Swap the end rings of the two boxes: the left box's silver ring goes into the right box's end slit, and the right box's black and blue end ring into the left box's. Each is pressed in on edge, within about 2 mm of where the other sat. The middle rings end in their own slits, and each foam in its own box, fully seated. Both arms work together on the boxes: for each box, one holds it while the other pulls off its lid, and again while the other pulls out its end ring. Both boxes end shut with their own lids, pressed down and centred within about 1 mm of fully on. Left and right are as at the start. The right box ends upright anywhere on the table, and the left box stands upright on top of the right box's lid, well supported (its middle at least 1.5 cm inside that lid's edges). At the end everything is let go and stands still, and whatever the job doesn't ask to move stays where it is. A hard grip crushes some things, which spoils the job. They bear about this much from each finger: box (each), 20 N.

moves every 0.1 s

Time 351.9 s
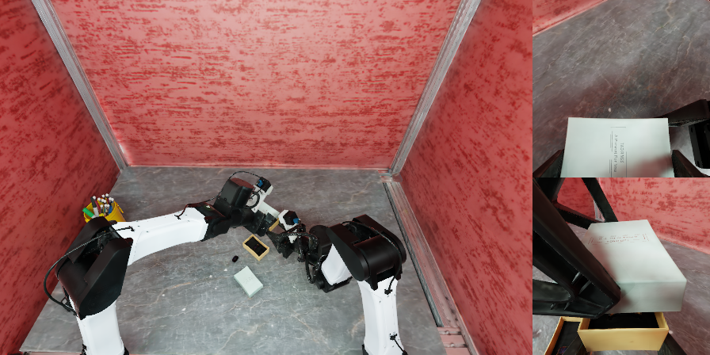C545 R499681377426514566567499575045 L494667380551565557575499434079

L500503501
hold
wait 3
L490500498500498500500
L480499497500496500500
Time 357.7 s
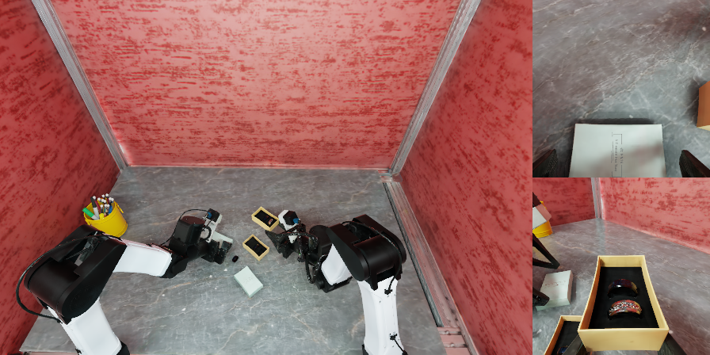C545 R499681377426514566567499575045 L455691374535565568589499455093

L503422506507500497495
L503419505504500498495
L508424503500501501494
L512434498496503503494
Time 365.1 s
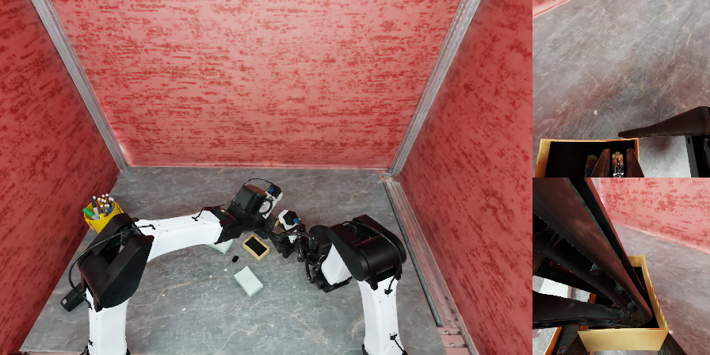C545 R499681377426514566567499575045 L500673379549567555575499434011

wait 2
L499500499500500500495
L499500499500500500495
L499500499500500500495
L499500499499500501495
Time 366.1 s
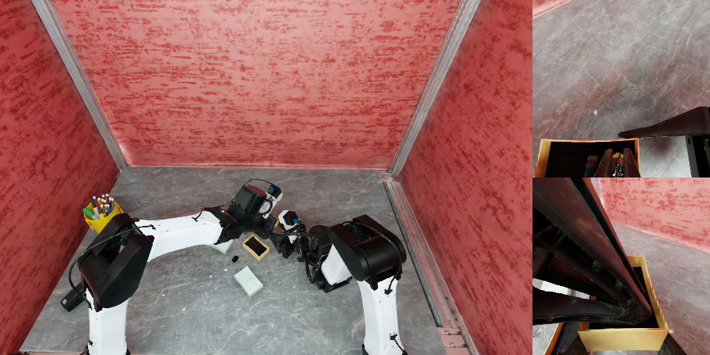C545 R499681377426514566567499575045 L500673379549567556575500434007

L500484501
L500484501
L500481501502500498500
L501478501503500497500
L500476501503500497500
L500474501503500497500
L501472501504500496500
L501471501504500496500
L501472501504500496500
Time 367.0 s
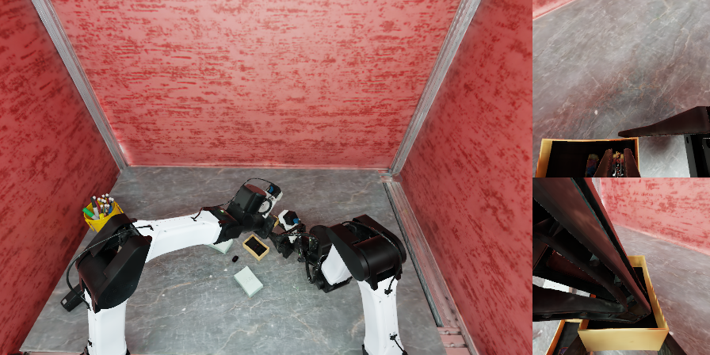C545 R499681377426513566566499575045 L500672379549567556575500434007

L501473501504500496500
R500502501 L501475502504500497500
R500502501 L502477502503500497500
L502478502503500497500
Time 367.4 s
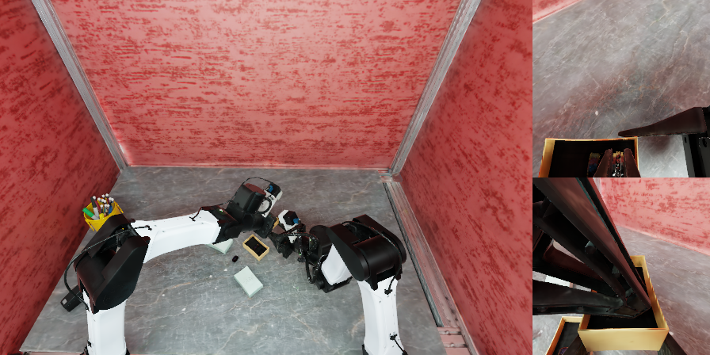C545 R499681377426513566566499575045 L500671379549567556575500434007

L502478502503500497500
R500502501 L502478502503500497500
R501502501 L502481502503500497500
L503487503503500497500
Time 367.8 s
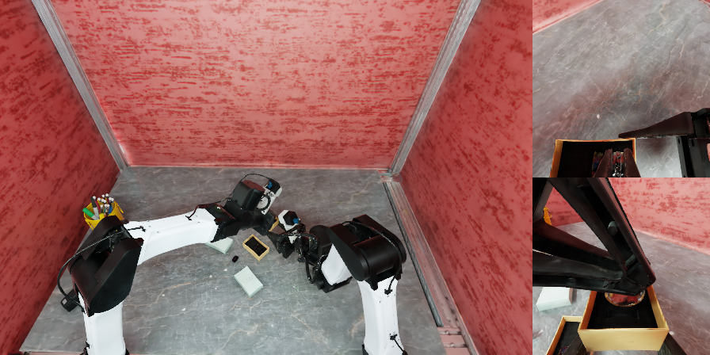C545 R499681377426514566566499575045 L500666379551564557575499434007

L502495502
L502500502
L502501502
L502501502
L501501502
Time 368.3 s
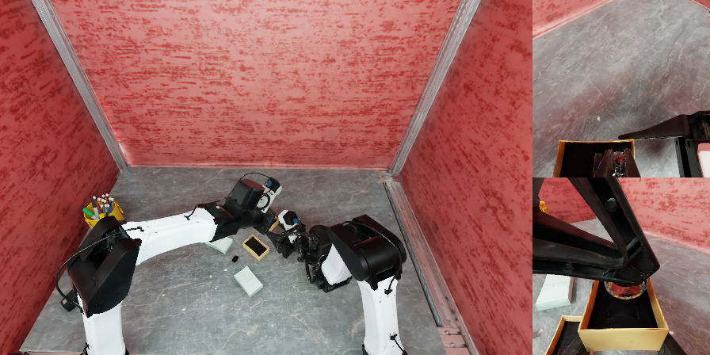C545 R499681377426514566566499575045 L500665379551564558575499434007

L501502501
L501502501
L500503500
L500504500
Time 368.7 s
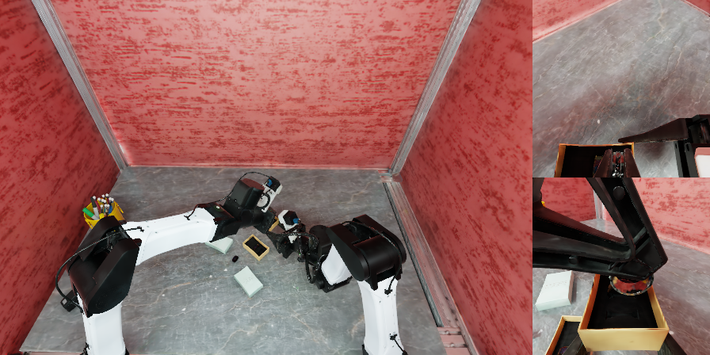C545 R499681377426514566566499575045 L500665379552563558575499434007

L500504500
L500504499
L499504499
L499504500
L499504499
L499504500
L499504499
L500504499
L493501492
L487499484
L476504476497501503500
L469501472497501503500
L467497472497501503500
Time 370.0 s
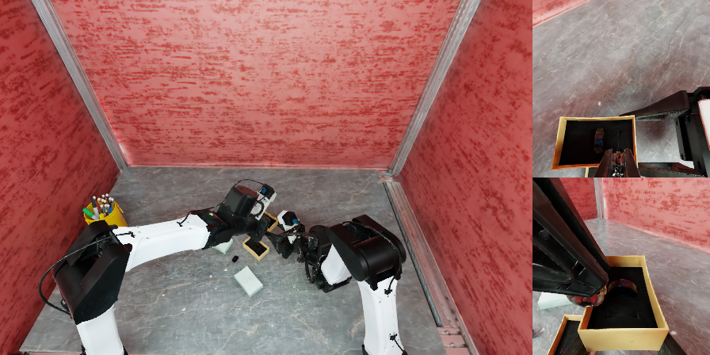C545 R498681376425514565566499575045 L495668373550566557575499434007

R506505505498501497500 L474515475496502504500
R511510508496501495500 L481530482495502504500
R511510507495501495500 L489529488496502503500
R516517509492500492500 L497529492498502501500
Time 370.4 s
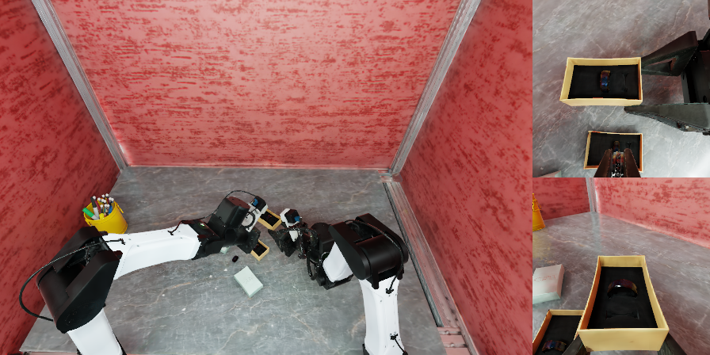C545 R502684379428519567568499573045 L488675368547570554575499434007

R518522509490499490500 L503527496
R515517508492498491500 L504525497
R514516506492498491500 L503524496
R510516502492497492500 L503517497
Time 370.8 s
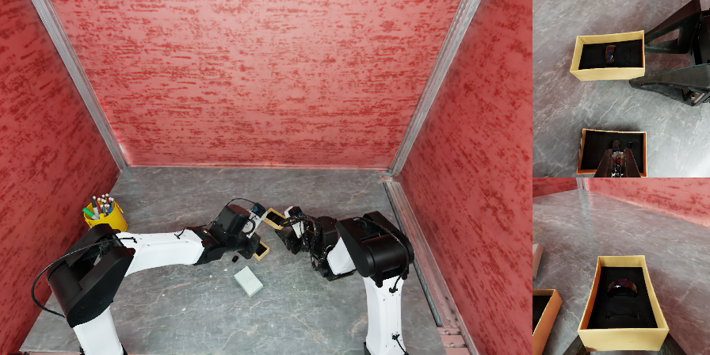C545 R508690383432531566570500572045 L488682368547570553575499434007

R510514502492497493500 L504513497
R507509501495497495500 L503512496
R504508499496497496500 L502512495
R501508497497496498500 L501511495
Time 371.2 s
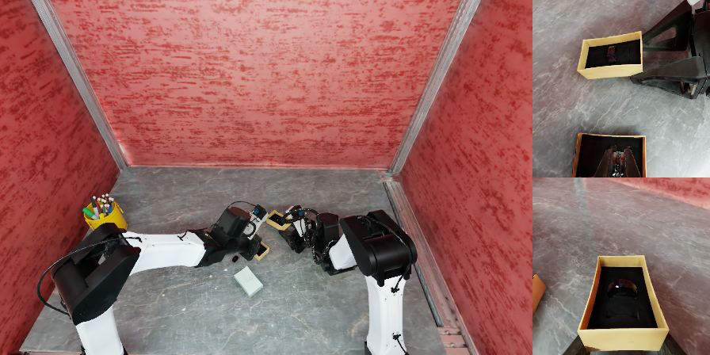C545 R511694385434538565570499572045 L489684368548569554575499434007

R501508497497496498500 L501511495
R501508498498497499500 L501512494
R500511497498497499500 L500512494
R499514496497497500500 L500512494
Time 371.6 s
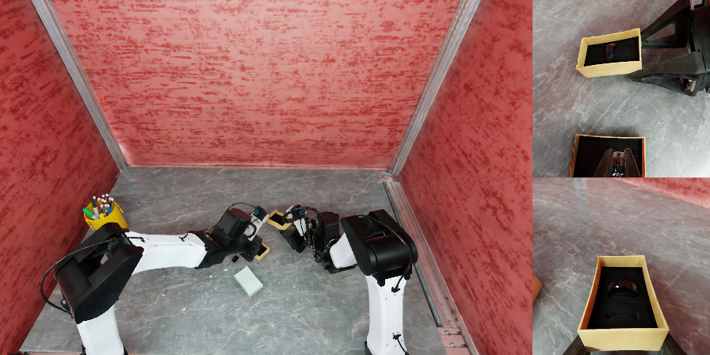C545 R511694386434539564569499572045 L490685368549569554575499434007

R499515495497497500500 L500511494
R499513495498497500500 L500510494
R499510496499497500500 L499509494
R498507497 L499509494
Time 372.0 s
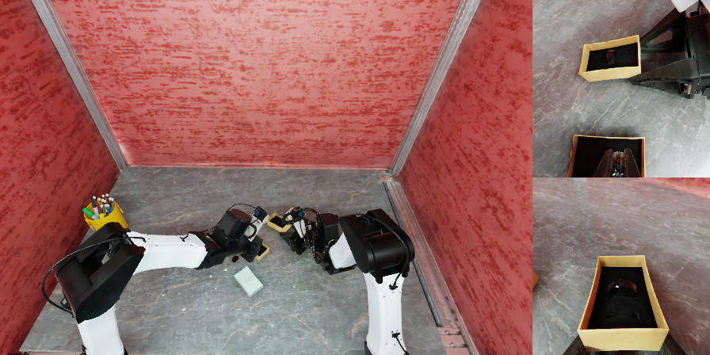C545 R511697385434541563569499572045 L490685368549568554575499434007

R498506497 L499509494
R498505497 L499508495
R498504497 L500505497
R498504497
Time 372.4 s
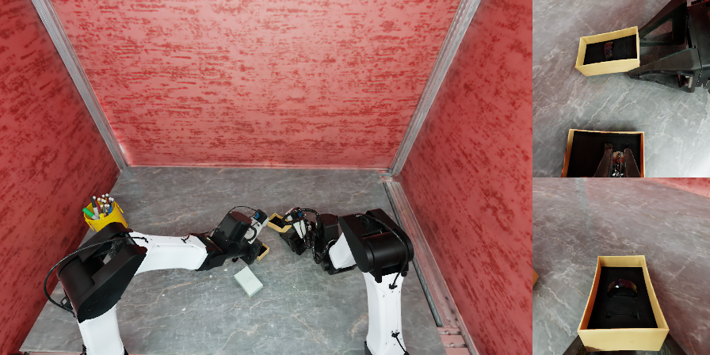C545 R511698385434541563569499573045 L490687366548570553575499433007

R499504497
R499503498
R499503498
R499503498
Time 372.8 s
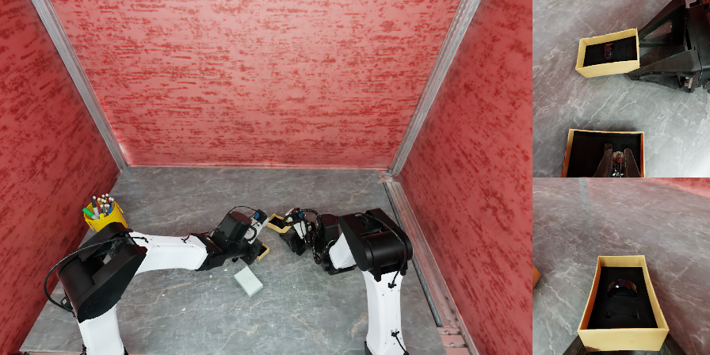C545 R511698385433540562568499574045 L490687366548570553575499433007

R500502498
R500502498
R500502498
R500502499
R500502499
R501502499
R501502499
R501502499
R501502499
R500502499
R500502499
R500502499
R500502499
R501502499
R501502499
R501502499
R500502499 L502502500
R500502499 L504504500
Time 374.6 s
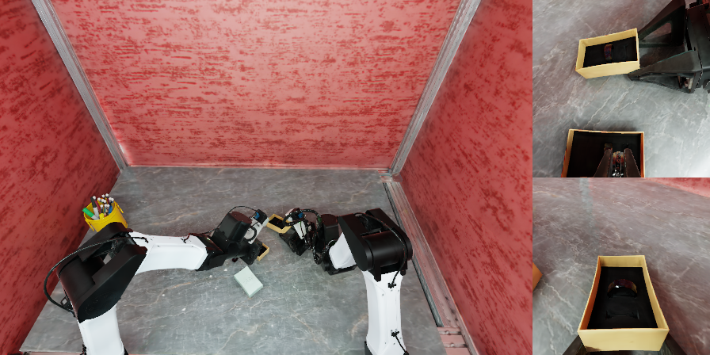C545 R511698385432540562567499574045 L490688366548570553575499433007

R501502499 L506505500
R501502499 L508505500
R501502499 L509503502
L508500503
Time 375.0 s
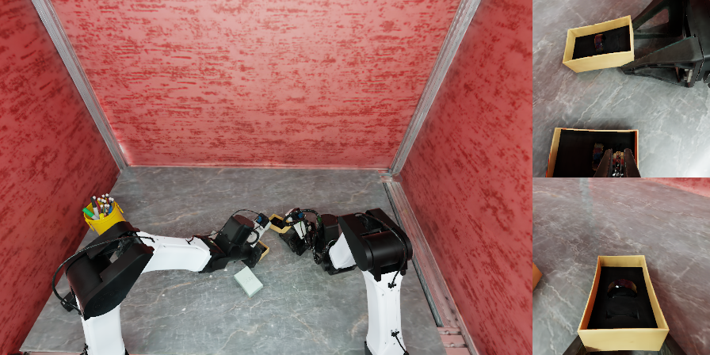C545 R511698385432540562567499574045 L491692365548572551574498433007

R501502499 L507498505
R501502499 L506494506503499499500
L505493506503499499500
L504493506503499499500
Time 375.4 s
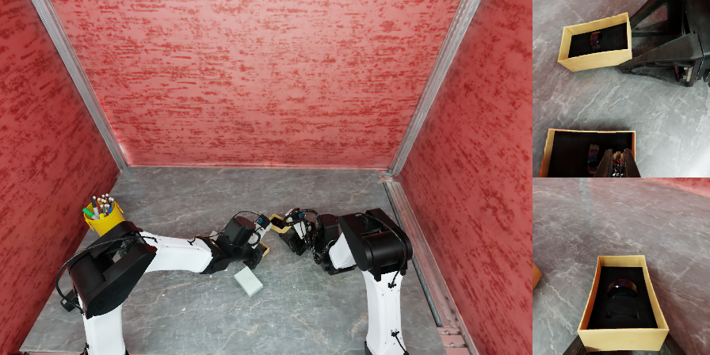C545 R511698385432540562567499574045 L492692365548571551574499433007

L504493506
L504493506
L504494505
L503494505
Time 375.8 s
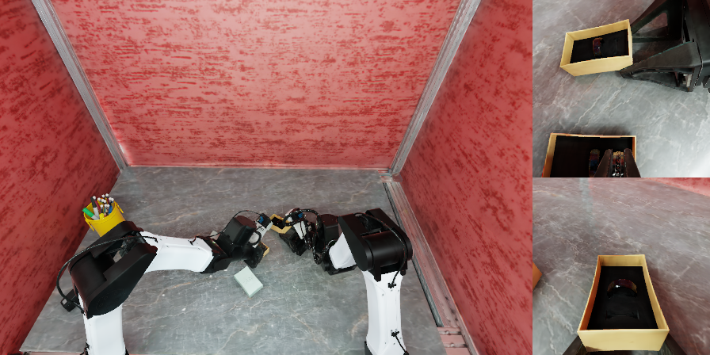C545 R511698385433540562567500574045 L492691366548570552574499433007

L502496503
hold
hold
hold
hold
R499498501
R499498501
R499498501 L497500501
R499498501 L495500503
R499498501 L494500504
R499498501 L496500502
R499498501 L497500501
R499498501 L499500499
R499498501 L500500498
R499498501 L501500497
R500498501 L501500497
R500498501
R500498501
R499498501
R499498501
R500498501
R500498501
R500498501
R499498501
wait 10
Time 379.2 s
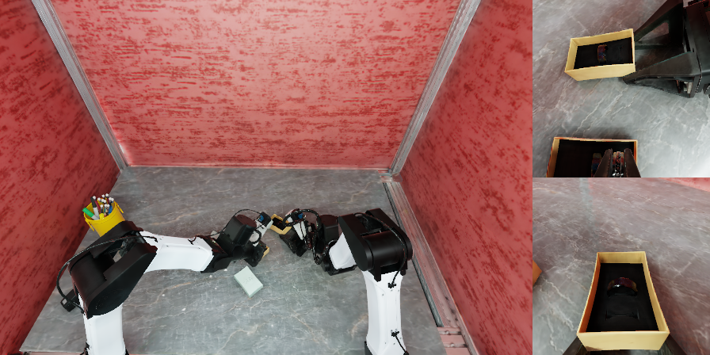C545 R511699384433541561568500574045 L492690366548570553575500433007

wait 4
L500501500
L500503500499500501500
L499505500
L499508499
L499509499498500502500
L499510499
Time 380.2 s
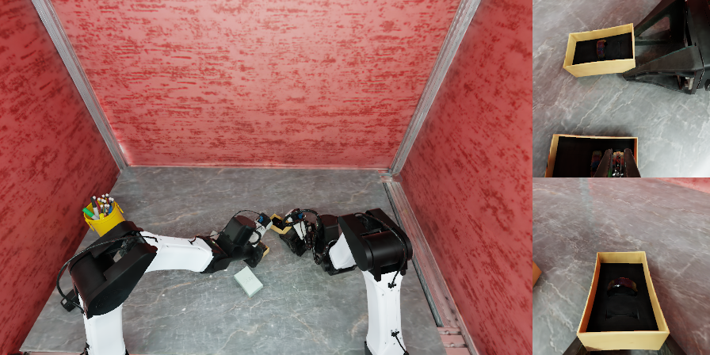C545 R511699385433541562568500574045 L492691366548570553575500433007

L500509500
L500509500
L500509500
L500508500
L500509500
L500508500
L500506500
hold
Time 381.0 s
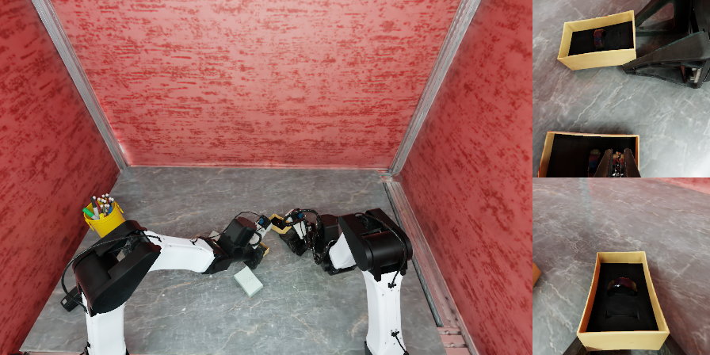C545 R511698385433541562568500574045 L492693366547572552575500433007

L501498501
L501498501
L501498501
L501498501
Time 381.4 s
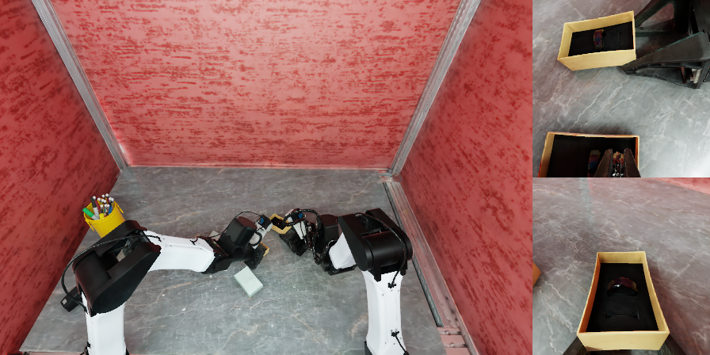C545 R511698385433541562568500574045 L492693366546572552575500433007

hold
hold
hold
R500500500500500500519 L500502500
R500500500500500500519 L500505500
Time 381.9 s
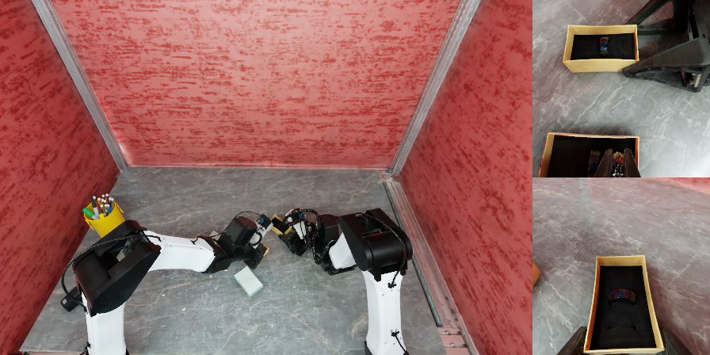C545 R511698385433541562568500574057 L492693366546572552575500433007

R500500500500500500512 L499509500
L499513499
L498512498
L497512497
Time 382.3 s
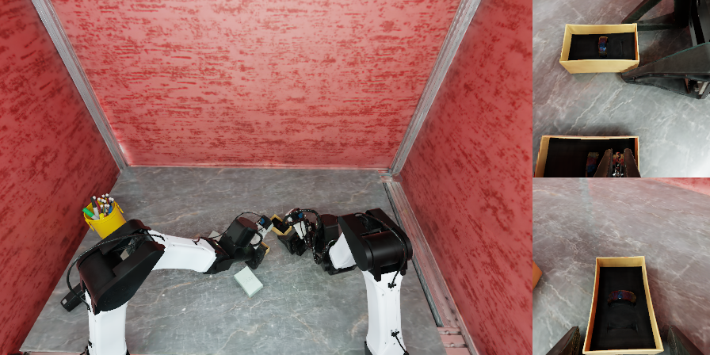C545 R511698385433541562568500574063 L493694366547571552575500433007

R506495494 L495513496
R511489490 L494514495
R519480481 L494514494
R525470476 L493514493
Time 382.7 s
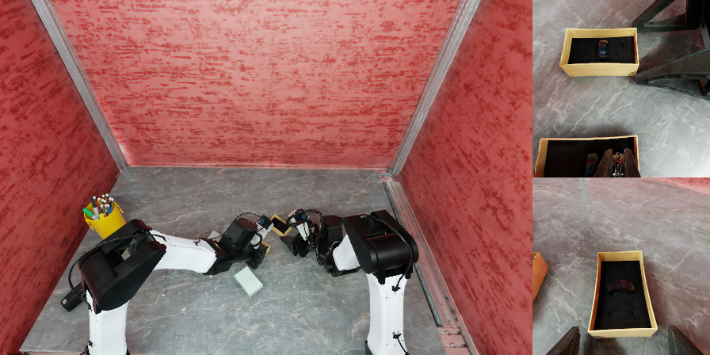C545 R515696382433541562568500573063 L493694367548570553575500433007

R519475481 L493514493
R517483477 L493510494
R517493471497498499500 L494507495498500502500
R518498467495498499500 L495504495498500502500
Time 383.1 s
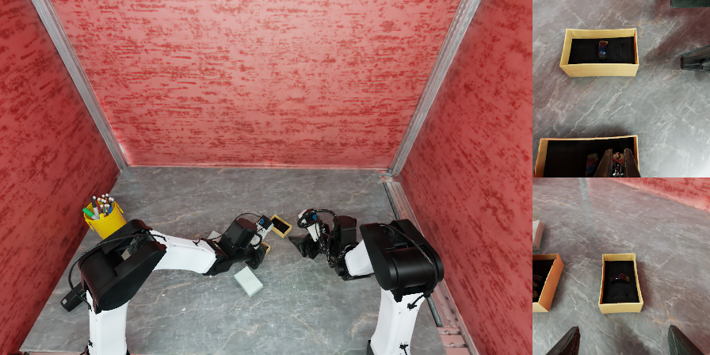C545 R521689376434540563569499573063 L493694367548569553575499433007

R516495472497499500500 L496501496498500502500
R510496479 L496500496497500502500
R507499480 L496500497498500502500
R505500485 L496500497498500502514
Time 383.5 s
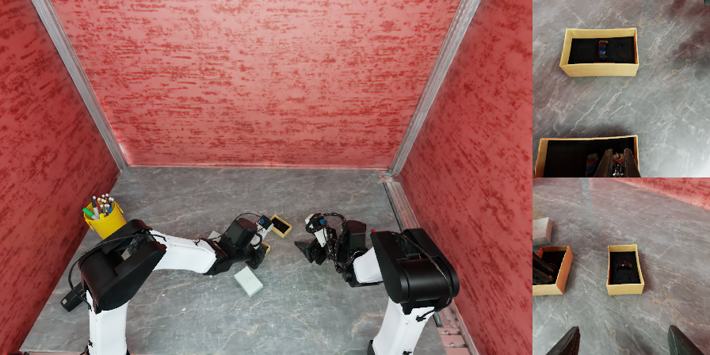C545 R524687371433540563569500573063 L493694367548570553574499433009

R504500488 L495500497498500502505
R503500490 L496490498500500501500
R502502491 L497479499501500499495
R502502491 L498465500504500496500
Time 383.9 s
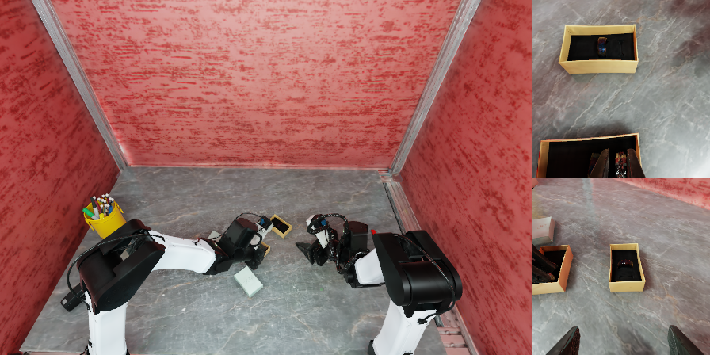C545 R525687371433539563568500573063 L492694366547571552574499433012

R501501492 L501450503507500493500
R502501493 L504438506511500490500
R501501494 L503448506510499491500
R501501497 L488464499507499494518
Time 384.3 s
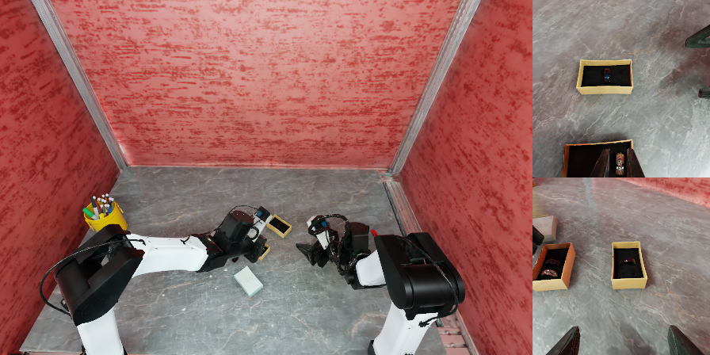C545 R525687369433540562568500573063 L493682367552564556574499433015

R500501497 L473479491504498496518
L462485485503497497510
L458487485503497498500
L460487488504497498500
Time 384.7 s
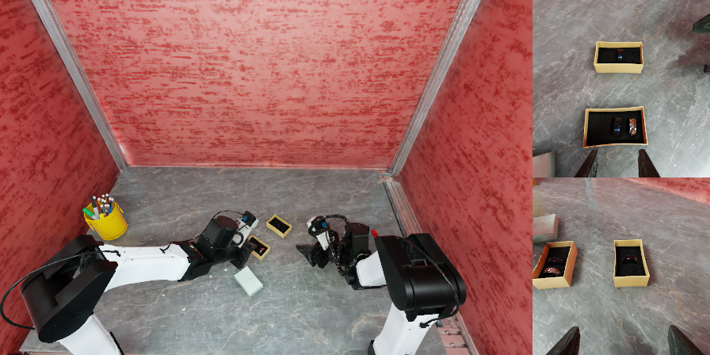C545 R525687369433541562568501573063 L482681361549565558576499436029

L463490488503498498500
L474492492503499498500
L481498494503500498500
L486504496503501498500
